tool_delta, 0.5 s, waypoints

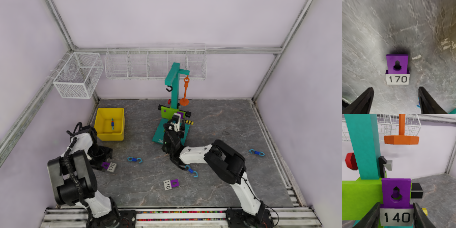R 49 699 535, 33 -2 94, 95 0 -33, 46. L -329 824 341, 13 99 -3, 25 0 97, 67. Camera 877, 1 77 63, 100 -1 0

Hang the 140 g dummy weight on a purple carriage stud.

R496499501501499498489 L500500500500500500501
